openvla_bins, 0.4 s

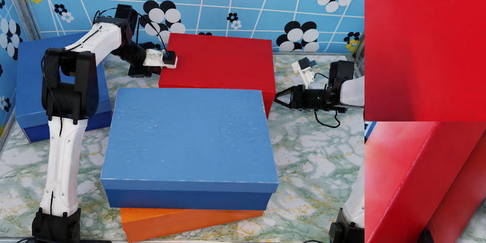R 275 -69 999, -82 -7 57, 56 10 82, 0. L -73 -151 1040, 55 32 77, -19 95 -26, 0. Camera 791, 0 -65 -76

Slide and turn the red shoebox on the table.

137 128 130 127 137 132 0 112 125 137 131 115 126 0
